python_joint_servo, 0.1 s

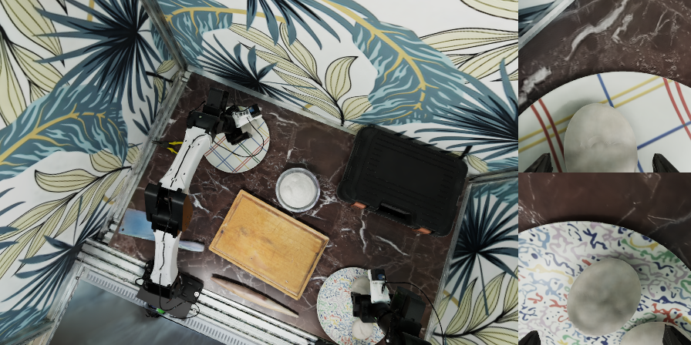R joints 4 75 45 -51 -2 -20, 233 -277 64, 15 7 -99, 41 -91 0, 81. L joints 8 144 125 -46 27 46, 581 306 44, 41 -41 -82, -71 -70 0, 72. Camera 331 141 909, 14 6 -99, 42 -91 0
right.servo_j([0.072, 1.305, 0.784, -0.886, -0.042, -0.353])
right.gripper.move(0.081)
left.servo_j([0.132, 2.517, 2.182, -0.810, 0.473, 0.809])
left.gripper.move(0.072)

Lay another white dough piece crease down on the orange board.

right.servo_j([0.072, 1.302, 0.824, -0.928, -0.040, -0.352])
right.gripper.move(0.082)
left.servo_j([0.123, 2.571, 2.220, -0.791, 0.464, 0.802])
left.gripper.move(0.071)
